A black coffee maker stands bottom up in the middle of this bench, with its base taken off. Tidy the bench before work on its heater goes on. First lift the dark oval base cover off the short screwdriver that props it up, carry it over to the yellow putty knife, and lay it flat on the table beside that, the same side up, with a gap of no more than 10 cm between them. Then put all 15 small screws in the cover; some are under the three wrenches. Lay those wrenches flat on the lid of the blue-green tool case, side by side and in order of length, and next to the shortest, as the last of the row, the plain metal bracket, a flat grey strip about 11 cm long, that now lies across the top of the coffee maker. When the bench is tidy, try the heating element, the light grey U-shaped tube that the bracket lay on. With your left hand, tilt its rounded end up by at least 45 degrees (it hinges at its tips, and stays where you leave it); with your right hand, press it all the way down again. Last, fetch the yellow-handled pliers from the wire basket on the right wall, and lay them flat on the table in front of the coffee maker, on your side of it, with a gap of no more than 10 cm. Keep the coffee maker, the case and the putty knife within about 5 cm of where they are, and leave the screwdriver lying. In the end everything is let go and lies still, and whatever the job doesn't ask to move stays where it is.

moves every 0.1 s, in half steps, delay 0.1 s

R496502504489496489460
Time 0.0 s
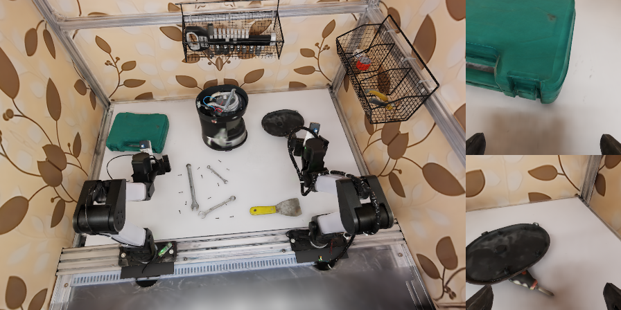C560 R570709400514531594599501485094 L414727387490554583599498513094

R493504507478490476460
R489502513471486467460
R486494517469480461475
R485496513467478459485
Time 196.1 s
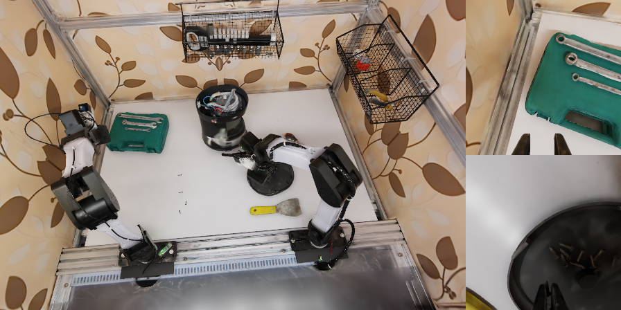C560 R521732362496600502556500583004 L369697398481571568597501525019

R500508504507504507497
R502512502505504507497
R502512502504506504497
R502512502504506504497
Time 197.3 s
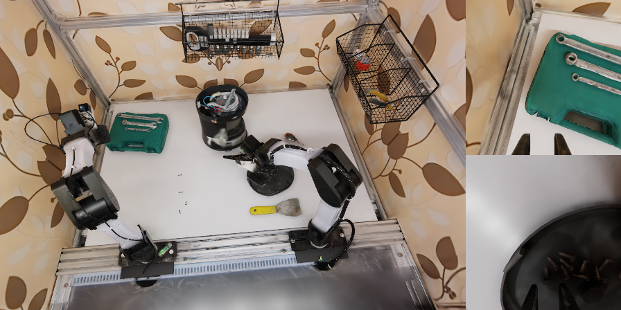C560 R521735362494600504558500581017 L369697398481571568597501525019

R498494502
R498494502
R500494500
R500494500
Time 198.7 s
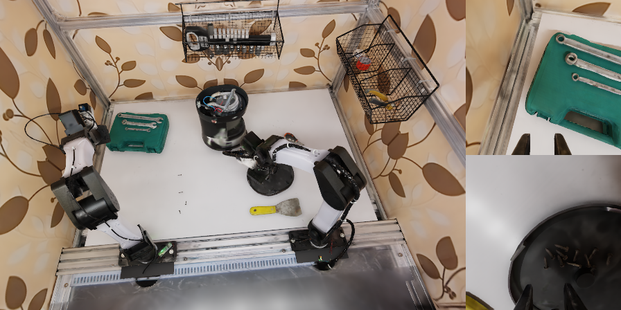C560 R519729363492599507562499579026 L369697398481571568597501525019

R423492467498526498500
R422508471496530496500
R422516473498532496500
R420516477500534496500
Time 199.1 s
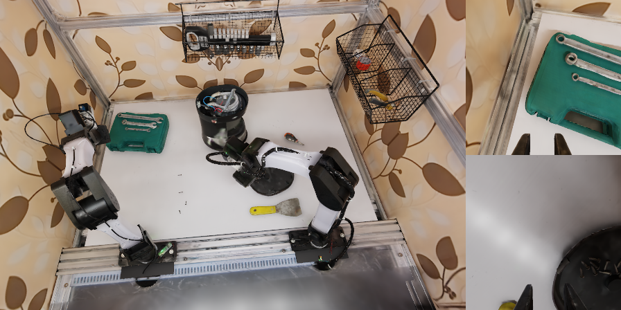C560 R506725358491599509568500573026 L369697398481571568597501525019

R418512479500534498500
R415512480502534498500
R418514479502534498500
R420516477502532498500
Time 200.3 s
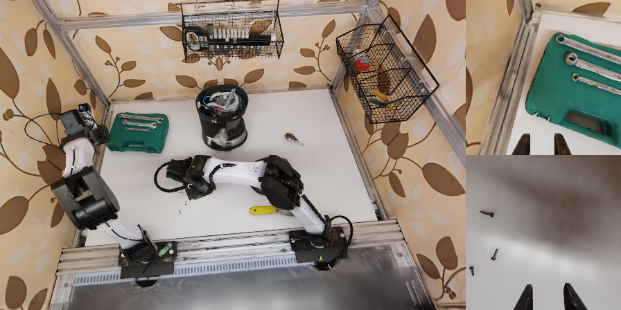C560 R463726346489598515591504540026 L369697398481571568597501525019

R442526475505528492500
R469526483503520490500
R479534486503518488500
R483540488503516488500
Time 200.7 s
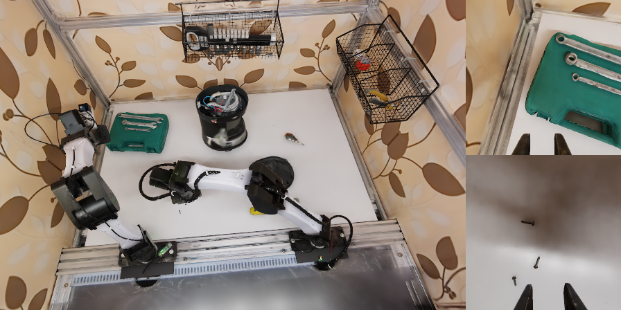C560 R452727343490598517596505529026 L369697398481571568597501525019

R483540492505514490500
R491548489503508490500
R497550490503506488500
R497548494503504490500
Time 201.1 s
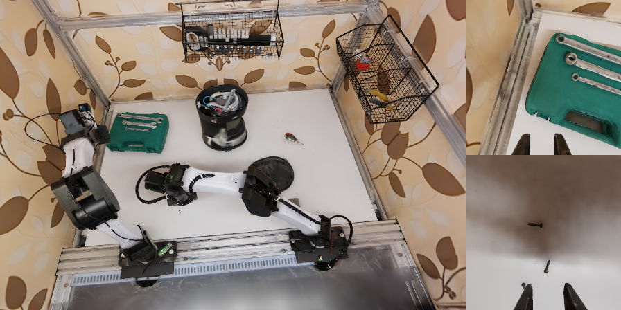C560 R449730342491598518597504524026 L369697398481571568597501525019

R496548496505502492500
R500546496505500492500
R500548496505500492500
R500546496505500492500
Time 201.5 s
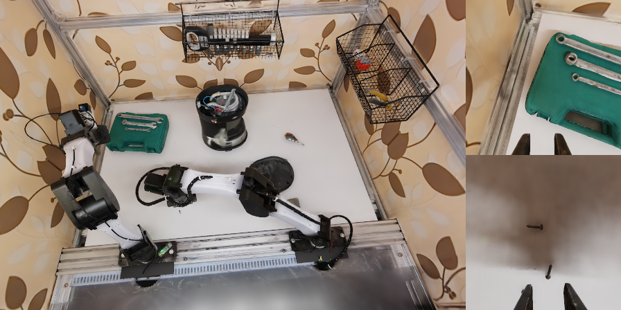C560 R448732342492598518597504522026 L369697398481571568597501525019

R502546496505498492500
R502550496503498492500
R505548494503498490500
R500540496503498492500
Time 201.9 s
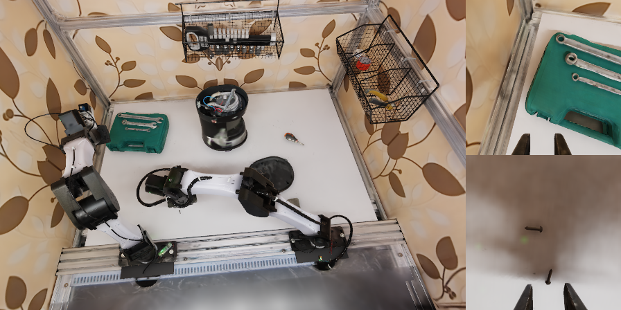C560 R448734342492598518597504522026 L369697398481571568597501525019

R502538496503498492500
R503538494503498492500
R503538494503498490500
R505538494503498490500
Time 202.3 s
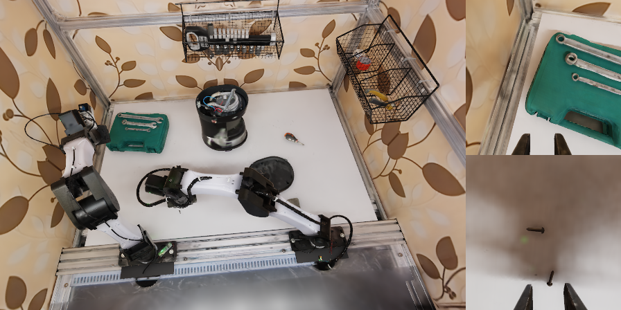C560 R448735342491598518597504522026 L369697398481571568597501525019

R504532496503498492500
R502516498
hold
hold
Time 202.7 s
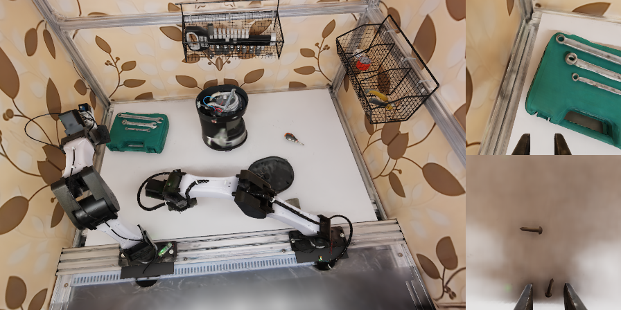C560 R448739341495598519597501523026 L369697398481571568597501525019

hold
hold
hold
R502500500500500498474
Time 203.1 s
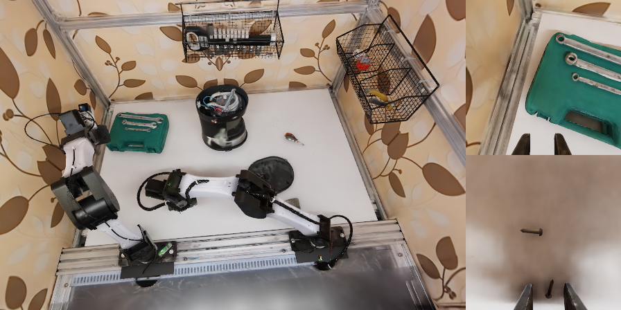C560 R448739342495598519597501523026 L369697398481571568597501525019

R502500500500500500474
R500500500500500500491
hold
hold
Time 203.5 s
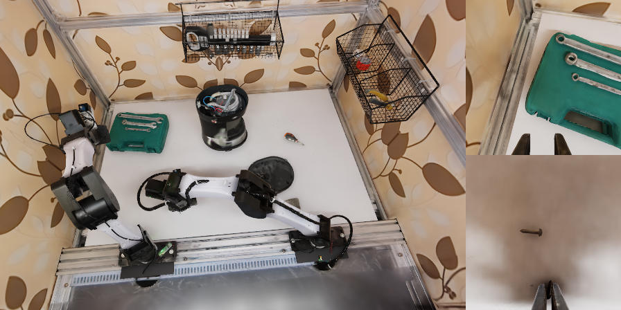C560 R448739342495598520597501523005 L369697398481571568597501525019

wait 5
R502472500
R502444498
R514420503498494500496
R524408506498488502496
R553426513498482500496
R573428516498478502496
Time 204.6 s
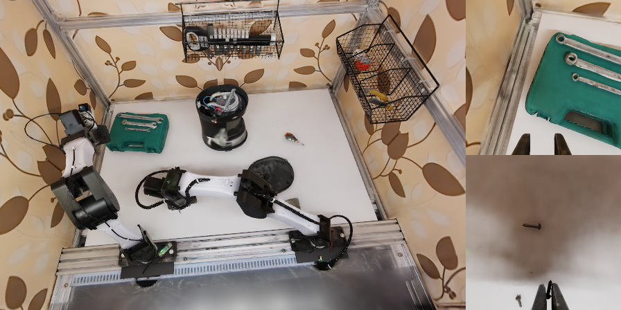C560 R450734341497598519597498526004 L369697398481571568597501525019

R578434527497478508496
R563442532499478514496
R555454531498476518496
R554462527499474516496
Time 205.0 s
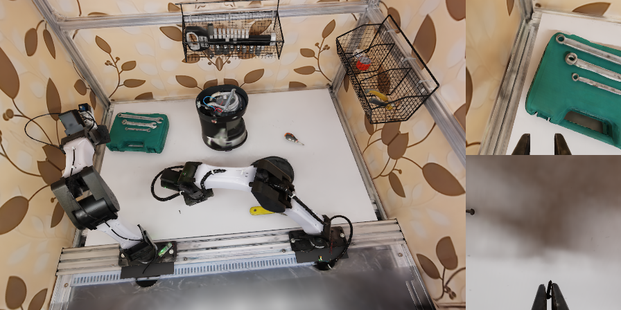C560 R468730345501599517594493535004 L369697398481571568597501525019

R554464525499474516496
R552462527500474518496
R552462527500474518496
R554462527500472518496
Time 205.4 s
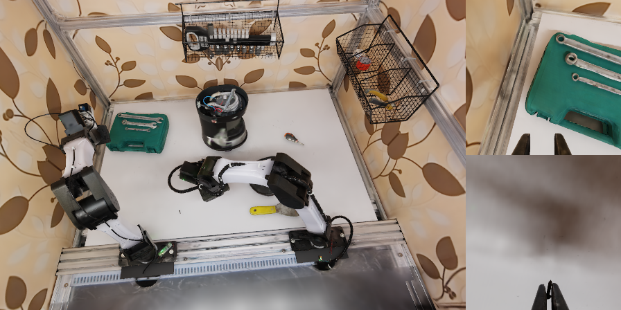C560 R482730349499599515590494543004 L369697398481571568597501525019

R554464527500472518496
R556466527501472516496
R556468525501472516496
R556470525501472516496
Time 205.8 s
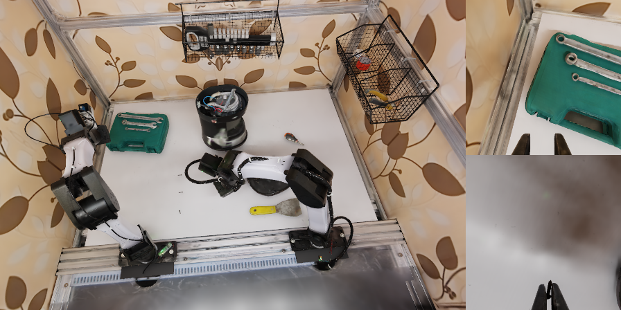C560 R493729352497599514586496551004 L369697398481571568597501525019

R558472523501472516496
R558472525501470514496
R558474525501470514496
R558474525501470514496
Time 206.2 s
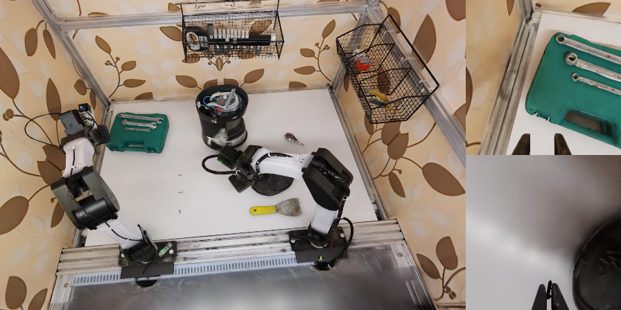C560 R508729357494599512580498559004 L369697398481571568597501525019

R560476523503470514496
R560476521503468514496
R533476513503474514496
R527484512503474514496
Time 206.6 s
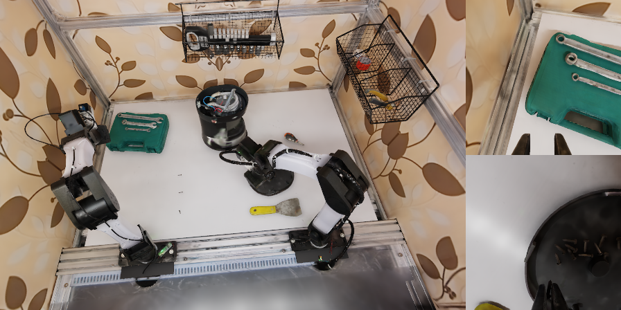C560 R520729360493599511576498565004 L369697398481571568597501525019

R523492512503476514496
R525496510503476512496
R513488511505482512496
R495492510507484515496
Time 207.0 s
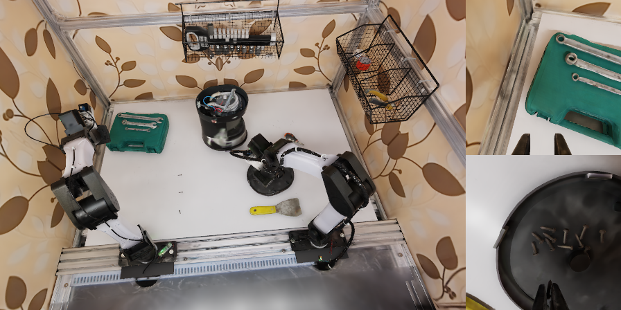C560 R527731361492599509571500571004 L369697398481571568597501525019

R487496507505486514496
R488502505505488514496
R485500507505490514496
R485502507503492514496
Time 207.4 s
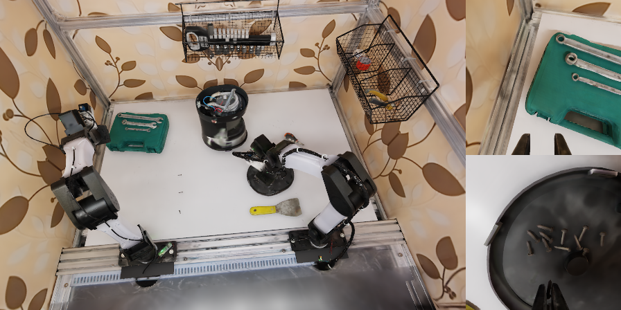C560 R528733362491599509567500575004 L369697398481571568597501525019

R485502507503492512496
R487506507503492512496
R488508505501492512496
R488504505501494510514
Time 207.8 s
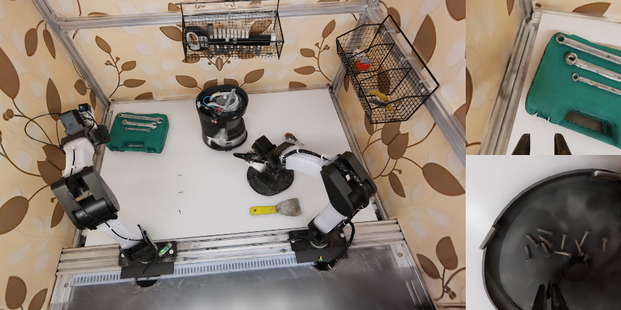C560 R528735362489599510565499576004 L369697398481571568597501525019

R486498505501496510514
R486494505501496510511
R488494503499496510500
R488494501499496510500
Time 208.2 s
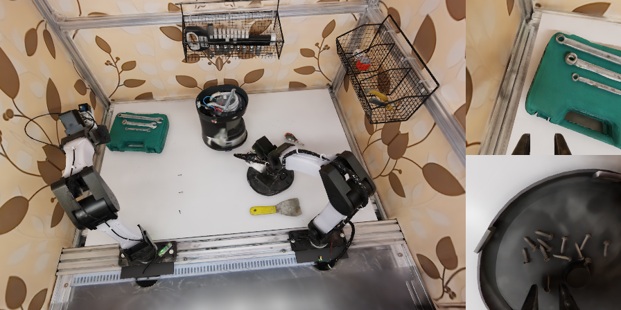C560 R528736363488599511564499577017 L369697398481571568597501525019

R488494501499496510500
R490494501499498508500
R492494499499498506500
R496494500
